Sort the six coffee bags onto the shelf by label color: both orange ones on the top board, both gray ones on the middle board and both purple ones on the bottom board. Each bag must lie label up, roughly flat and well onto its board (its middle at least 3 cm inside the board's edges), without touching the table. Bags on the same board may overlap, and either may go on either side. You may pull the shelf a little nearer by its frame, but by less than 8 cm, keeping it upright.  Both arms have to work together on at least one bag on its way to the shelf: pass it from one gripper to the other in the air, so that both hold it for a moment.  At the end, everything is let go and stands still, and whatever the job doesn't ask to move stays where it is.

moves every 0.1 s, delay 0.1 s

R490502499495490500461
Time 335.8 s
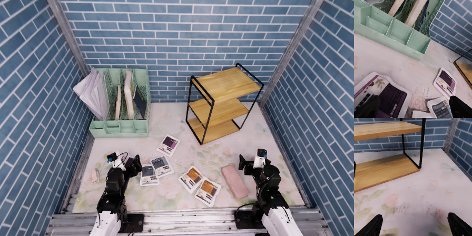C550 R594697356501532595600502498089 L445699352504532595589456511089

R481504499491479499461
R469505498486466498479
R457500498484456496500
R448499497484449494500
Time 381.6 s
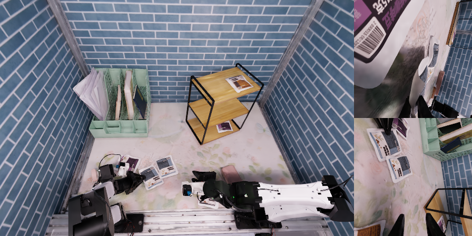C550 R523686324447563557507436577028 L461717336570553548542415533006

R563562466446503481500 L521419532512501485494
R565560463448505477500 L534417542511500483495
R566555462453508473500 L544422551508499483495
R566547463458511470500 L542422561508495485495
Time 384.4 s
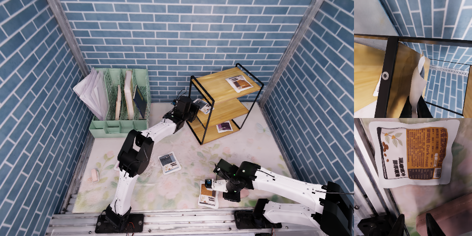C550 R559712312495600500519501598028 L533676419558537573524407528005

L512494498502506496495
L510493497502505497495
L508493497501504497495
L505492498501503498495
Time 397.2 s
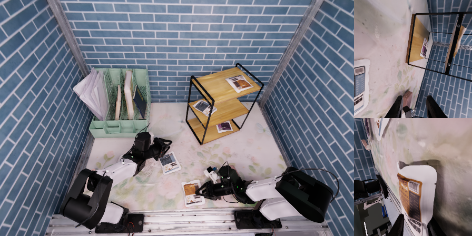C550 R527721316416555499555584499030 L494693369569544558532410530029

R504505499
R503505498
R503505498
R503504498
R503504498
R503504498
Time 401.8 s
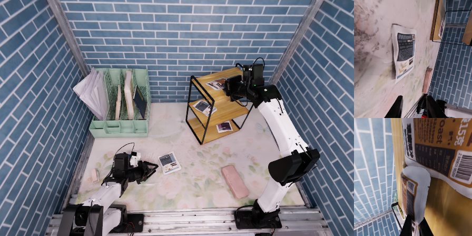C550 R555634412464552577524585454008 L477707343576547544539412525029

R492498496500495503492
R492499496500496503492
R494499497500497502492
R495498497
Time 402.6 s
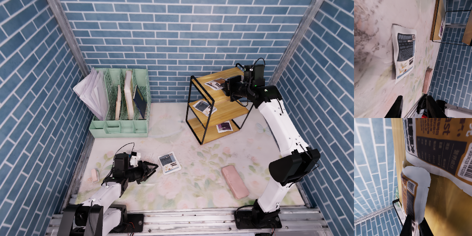C550 R554634412459551576523586455008 L477707343576547545539412525029

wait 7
R502499501
R502499501
R502499501500501500523 L502513499500503500500
R502499501500501500523 L505525497500505501500
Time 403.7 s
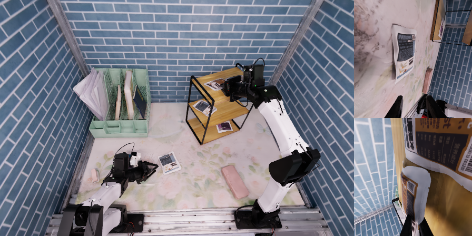C550 R553634411459552575523585454012 L477707343576547545539412525029

R508497490501501500517 L507529498501504500500
R514493480 L508523501504503500500
R519489460 L507509509509502499500
R522485448504500500500 L507502516510500499500
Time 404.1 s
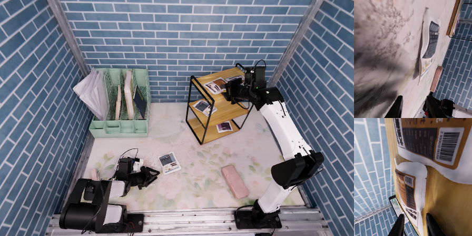C550 R555635404459554574523584452029 L479720339578551538542414530029

R509497442507500501500 L506501515508499499500
R493509440510500503500 L506502512506499499500
R478520443514501504500 L507503510504499499500
R470517450518502505500 L509504509
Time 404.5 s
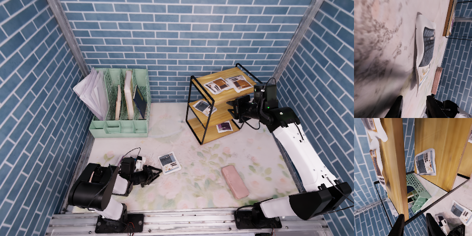C550 R555644378457557570525582449029 L482720343579546540541411522029

R471514456521505507500 L515504511
R473510459522508509500 L521503514498497501500
R474510460522510510500 L523502517497496501500
R475510461521511511500 L523502520497495502500
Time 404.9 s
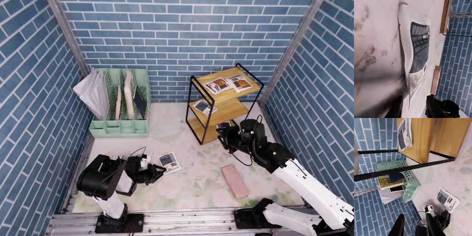C550 R543659355453551572528586458029 L489720345581545538541411519029

R476512463520513512500 L512502516497494502500
R478513463519514513500 L504502512498494501500
R483508471517516514500 L498503507498495501500
R488503478515516515500 L498502506499497501500
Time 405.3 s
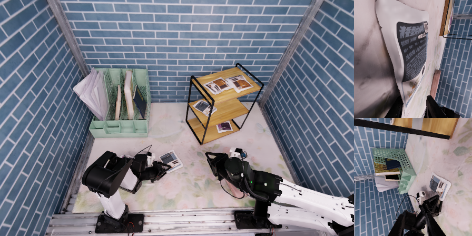C550 R532673335450542576529591470029 L493720348579546540541411521029

R497490496512516516500 L498502505
R502485506509514514500 L498502504
R504481511506511513500 L499502504
R503484509504508510500 L499502502
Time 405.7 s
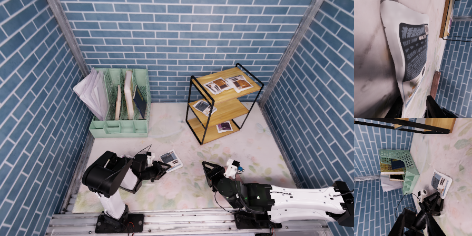C550 R531673332455532583520595474029 L493720349578546541541411522029

R502488508503506508500 L499502501
R500489506503505507500 L499502500
R499491505503503506500 L500502499
R499494504502502504500 L500502499
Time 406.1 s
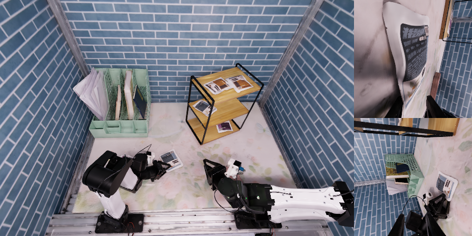C550 R531671333457528586514596475029 L493720349578547541541412522029

R499496502 L499502499
R499498501 L499502499
L500502498
L500502498
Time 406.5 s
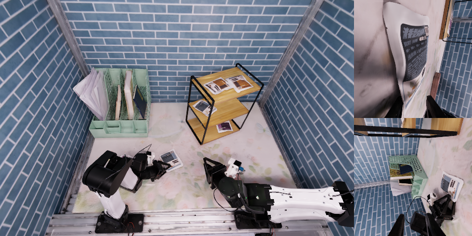C550 R531670334457526586511596476029 L493720349578547541541412522029

L499502498
L499502499
R493488494502502500533 L502499499499500500471
R485475488503504501533 L504495500499500500471
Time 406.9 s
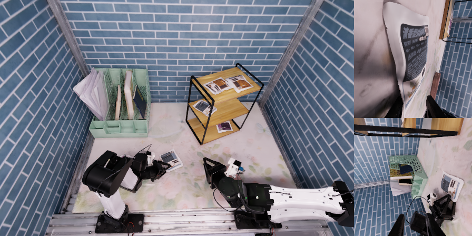C550 R531670334458526587512597477044 L492721349577548541542412524011

R486474489503504502517 L507483503500500499489
R493479494502503503500 L508474504501500499493
R505491500501503502500 L508457502502501497494
R505494500 L507443500504503495495
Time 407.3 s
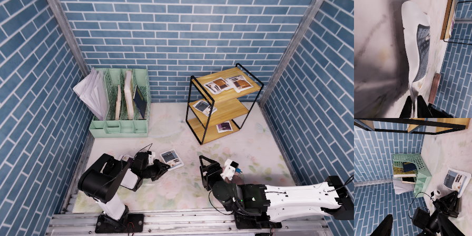C550 R526665331459524588511597479061 L494717350577549541542413525005

R504495499 L514427497504507493495
R503496499 L521420492503511493495
R502496499 L530419487500516493496
R500497500 L535422482499519494496
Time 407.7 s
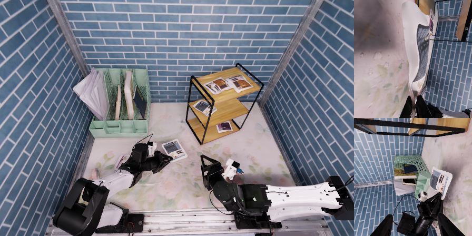C550 R528664331460523589511597479061 L499692351582541539538409515005

R499497500 L532435481497519495496
R499497500 L528445481498517496496
R499497500 L517464484499512497496
L510479488500509497496
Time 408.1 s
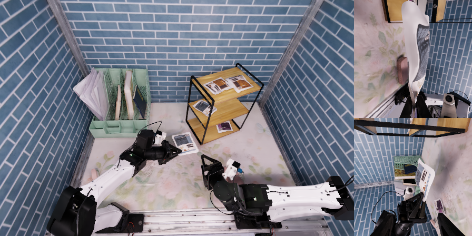C550 R528664331460523589510597479061 L508675348588540526538408513005

L504489492501506497496
L504488495503505497496
L504484497505504496496
L504482498507504495496
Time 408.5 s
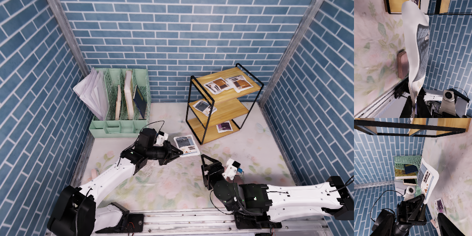C550 R527664331460523589510597479061 L508677347588542522539410516005

L504482499506503495496
L503483500506502496496
L502485501506501497496
L501490501504500498496
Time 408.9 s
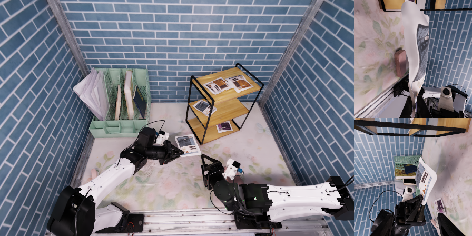C550 R528664331460523589510597479061 L509674346590539521537408512005

L501496501
hold
L500502500
L500503500
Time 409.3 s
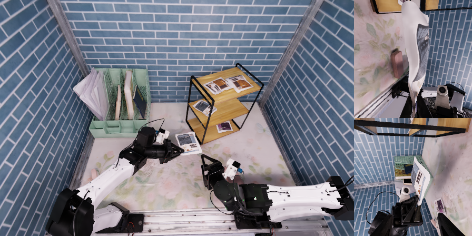C550 R527664331460523589510597479061 L509672346590537521536407509005

L500503500
L500503500
L500503500
L499502501
L499502501
L499502501
L499502501
R503501505 L499502501
R507502511 L499502500
R503516517505499502500 L499502500
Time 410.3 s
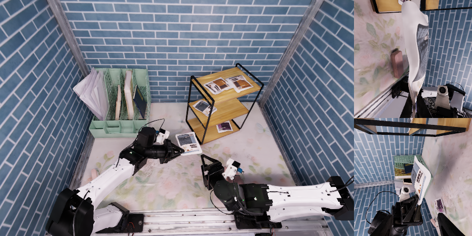C550 R528663332459523588509597479061 L509672346590537522536407510005

R497533520509499503500
R489538524511498502500
R482523529511497506500
R478501533509497509500
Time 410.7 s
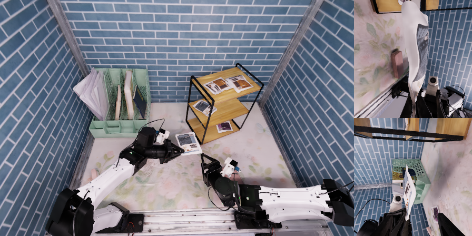C550 R528677341462519590513598485061 L509672346590537522536407510005

R479490533507496510500
R484488520505496509500
R488488509504496507500
R491490501503497505500
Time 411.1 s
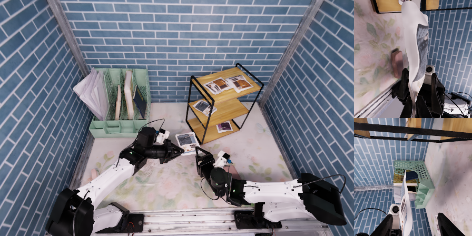C550 R524676349460513591507599489061 L509672346590537522536407510005

R495494500502498503500
R496497500
R497499500
R498500500
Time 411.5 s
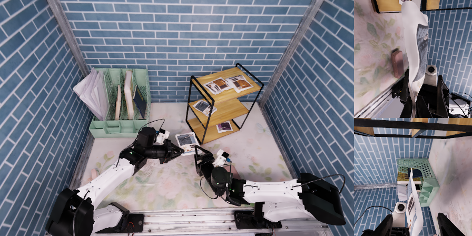C550 R523674349459510591505599491061 L509672346590538522536407510005

hold
hold
hold
hold
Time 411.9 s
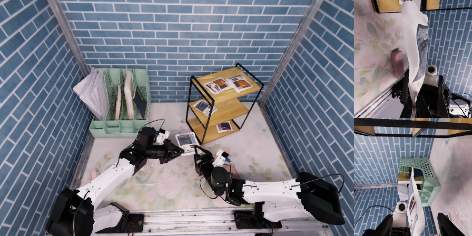C550 R522674349459510591504600491061 L509672346590538522536407510005

R500502500500500500460
R500502500500500500460
R501501500500500500460
R501501500500500500477
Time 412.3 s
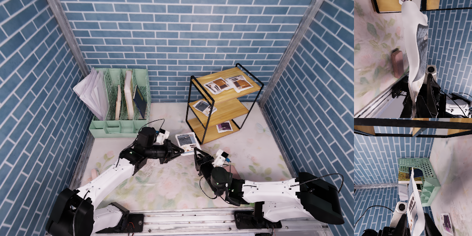C550 R522674349459510591505600491010 L509672346590537522536407510005

R501500500500500500489
R501502499500500499495
R501502499500500499495 L500502500
L500502500
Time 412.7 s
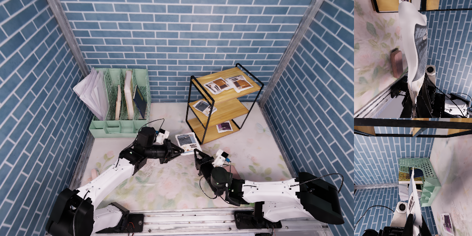C550 R522674349459509591504600492004 L509672346590537522535407511005

R501502500
R501502500
hold
hold
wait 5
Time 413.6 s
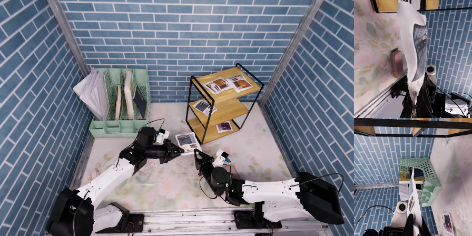C550 R522674349459509591504600492004 L509672346590537522536407510005

hold
L500501500500500500526
L500501500500500500526
L500499500499500499518
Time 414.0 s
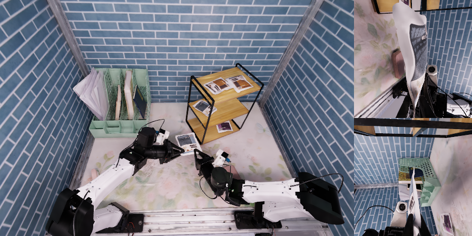C550 R522674349459509591505600492004 L509674346590539522538408509029

L501496501
L501495501
L501495501
L488495498
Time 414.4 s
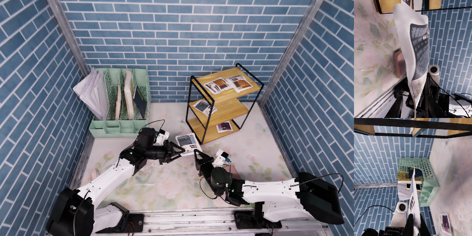C550 R522675349459510590506600492003 L509674346590539522538408510029

L474495495
L459491486499496502500
L450486475499493506500
L453478462495484513500
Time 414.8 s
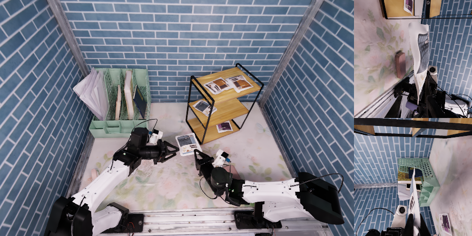C550 R522675349459510590505600492003 L498671345588539528537408512029

L455475455491476519500
R521498496502508501497 L457472455486469523500
R541497492503516502497 L454475459481464525500
R567493493505525502497 L454489468479463524500
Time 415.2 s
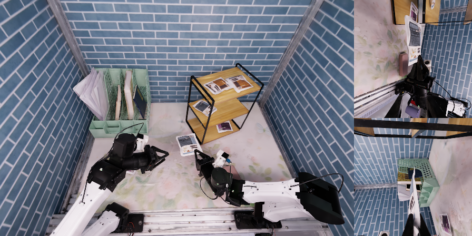C550 R526676348462510592506600492003 L489654330575550543545413521029

R583487499507532503497 L455501476478464522500
R589486514505534502497 L461513488483471518500
R589489525503534499497 L469514498489478513500
R579489542499528497497 L477512503494485508500
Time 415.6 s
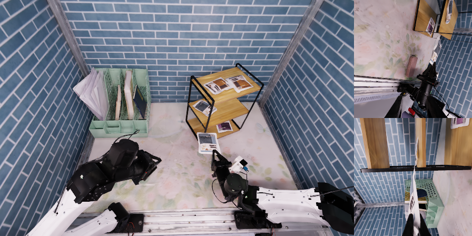C550 R551670351491502600496600498003 L482653323555568548550427546029

R565492551496521495497 L484506502497491505500
R544492562493510495497 L489501502499494503500
R524485570492501498497 L492500501500496502500
R511485576491494500497 L494498501501497501500
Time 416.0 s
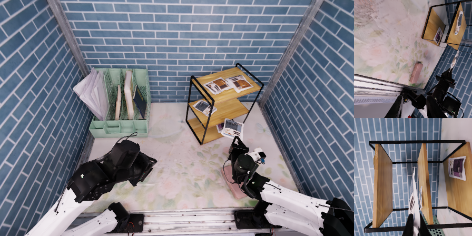C550 R574668370519507598499600493003 L479655323550571549550430551029

R506487578491491502497 L497498501
R505490577492491503497 L498497500
R505494577493492503497 L500498500
R502501562494493503497
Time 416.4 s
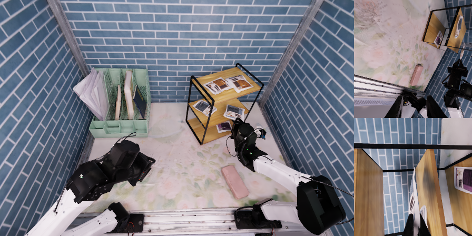C550 R579667397517519597498598481003 L478655324548572551550430552029

R501504548496494502497
R500506531498495502497
R501506525499496502497
R501508518
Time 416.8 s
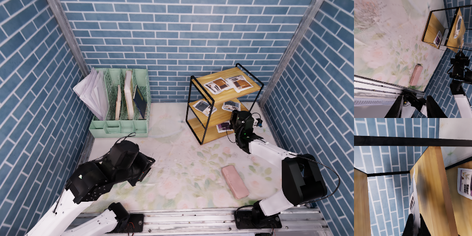C550 R580673409513526596498596474003 L478655324548571551549430551029

R501508515503499501497
R500506510
R500504506
R501503503
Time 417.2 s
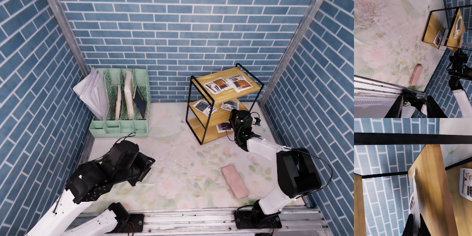C550 R580675412512524596496597476003 L478654324548571551549430551029

R502503502
R502503502
R502503502
R502502501
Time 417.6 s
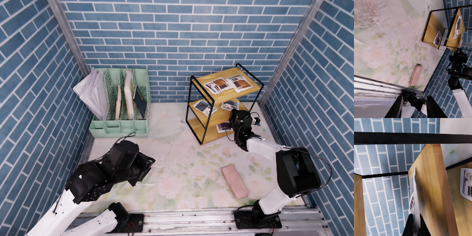C550 R580675412511523597496597477003 L478654324548571551549430551029

R502502501
R501502500
R501502500
R500502500
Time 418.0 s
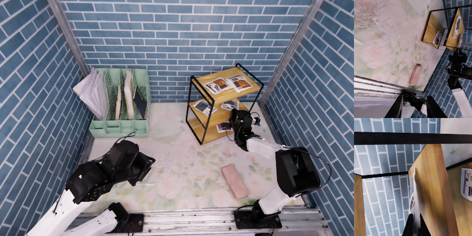C550 R580675413511523597496597477003 L478654324549571551549429551029

hold
hold
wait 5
R500502500499500500527
R500502500499500500527
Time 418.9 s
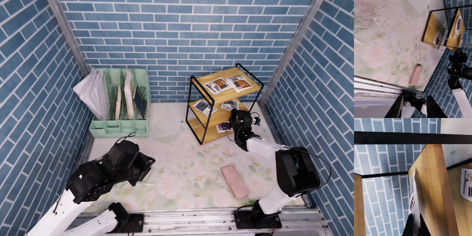C550 R580675413511524596497597476010 L478655324548571551549430551029

R500499500500500500519
R500493500
R500493500
R500494500
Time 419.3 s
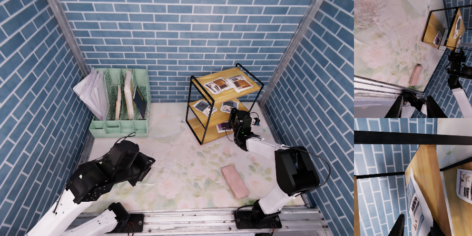C550 R580677413511526596498597474028 L478655324548571551549430551029

R499493487
R497492474
R493486455
R489479443501499501500
R467484442500492502500
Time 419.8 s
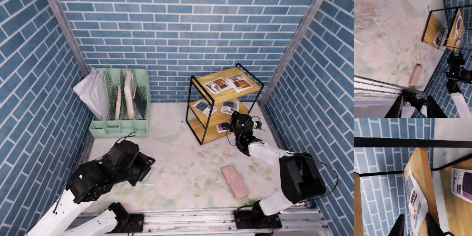C550 R578675402510526596499597474028 L478655324548571551549430551029

R451494446499486503500
R436513453496480503500
R432525457493478502500
R430526461493477502500
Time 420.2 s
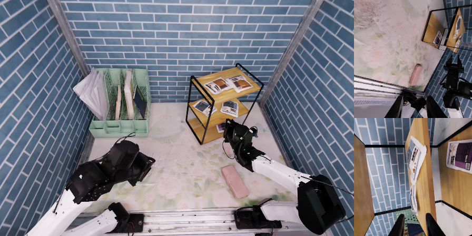C550 R560675386491528595504596472028 L478655324548571551549430551029

R428522463495476503500
R426520465496476503500
R425523467495476502500
R423524469496476502500
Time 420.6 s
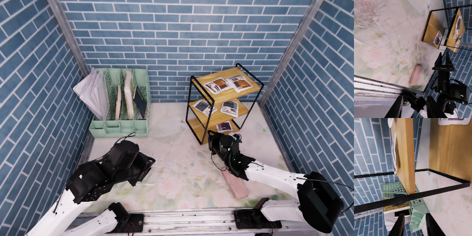C550 R536683373467536587515593467028 L478655324548571551549430551029

R421519471497475503500
R419511474499475505500
R415504476500475507500
R413501476501475507500
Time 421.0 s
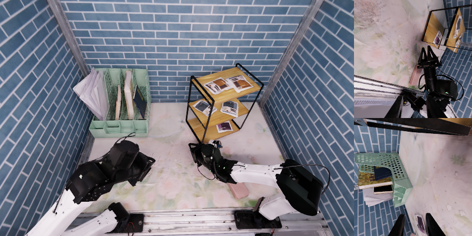C550 R513695363447545572528589465028 L478655324548571551549430551029

R413503475500474505500
R414505474500473504500
R414507473500473504500
R415509472500473503500
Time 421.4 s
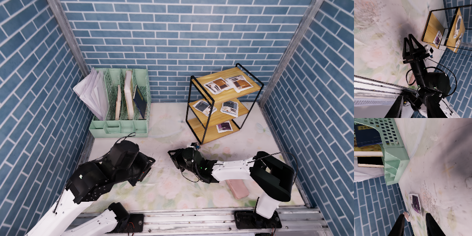C550 R487701356431547555537588471028 L478655324548571551549430551029

R416511470500473502500
R428509473500476502500
R440509475500479501500
R465506482500486500500
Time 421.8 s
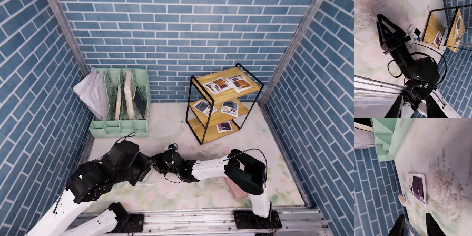C550 R464706349420547537543588480028 L478655324548571551549430551029

R481502488500491500500
R492499492500495501500
R494497494500497502500
R494496495500497502500
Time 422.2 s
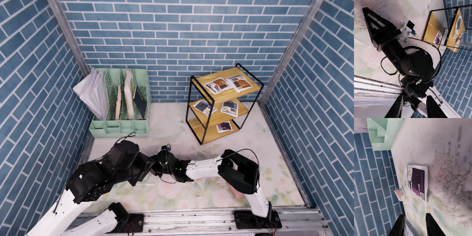C550 R461708347419549533545587482028 L478655324548571551549430551029

R494496496500498502500
R494496497
R495497497
R497499498
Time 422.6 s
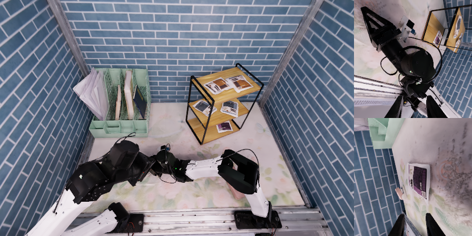C550 R460707346418548531544588483028 L478655324548571551549430551029

hold
hold
R499498501
R499498501
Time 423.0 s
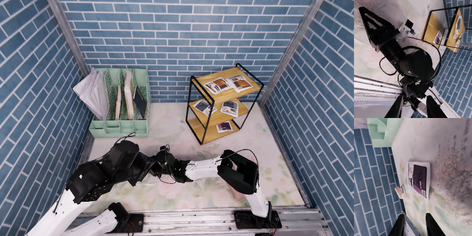C550 R459707346418548531545588483028 L478655324548571551549430551029

R499498501
R499498501
hold
hold
hold
